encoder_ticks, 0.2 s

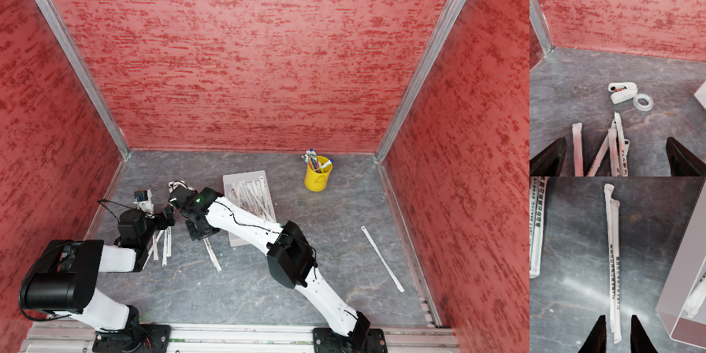R joints 58 137 131 -69 7 29, 293 130 100, 23 14 -96, 47 -88 -1, 19. L joints 2 90 20 51 0 -5, 386 311 96, 94 2 -34, 4 -100 8, 89. Camera -121 -55 894, 63 0 -78, 1 -100 1
2707,3608,3536,1261,2125,2383,19,2067,3071,2273,2624,2050,1988,89

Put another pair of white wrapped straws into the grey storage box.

2710,3621,3529,1256,2126,2385,20,2067,3071,2273,2624,2050,1988,90
